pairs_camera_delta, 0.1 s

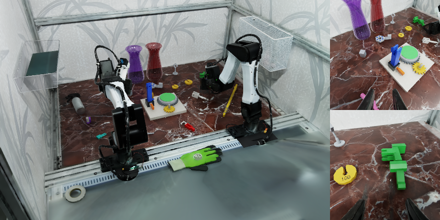R 243 -162 1589, -11 -19 98, 99 -6 10, 55. L -170 -114 1229, 29 -12 95, 95 19 -26, 25. Camera 861, 0 -80 -60

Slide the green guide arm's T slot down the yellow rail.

R: position x=+2 y=-15 z=+9 rotation rx=+5.5 ry=-3.4 rz=-0.7 grip=+1 | L: position x=+0 y=+0 z=+0 rotation rx=+0.0 ry=+0.1 rz=+0.0 grip=+1
